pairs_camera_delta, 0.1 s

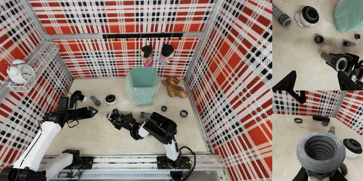R -175 196 867, -86 -22 46, 41 -84 36, 35. L -287 143 795, 47 7 88, 87 -22 -45, 72. Camera 890, -2 -63 -78

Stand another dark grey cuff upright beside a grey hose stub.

R: position x=+26 y=-8 z=-29 rotation rx=+10.1 ry=-2.9 rz=-3.5 grip=-35 | L: position x=+40 y=+6 z=-9 rotation rx=-3.2 ry=+10.4 rz=-4.3 grip=-1
